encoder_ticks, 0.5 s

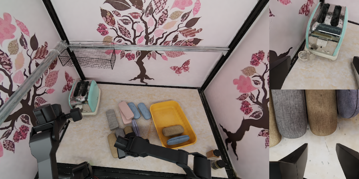R joints 73 105 80 -56 13 53, 148 41 88, 26 8 -96, 31 -95 0, 39. L joints 25 54 73 -57 1 1, 242 411 316, 73 31 -61, 39 -92 0, 86. Camera -43 18 885, 64 4 -77, 6 -100 0
2873,3243,2962,1411,2195,2656,39,2327,2658,2882,1398,2060,2057,86

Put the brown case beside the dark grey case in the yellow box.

2881,3320,3084,1377,2199,2637,40,2327,2658,2882,1398,2060,2057,86
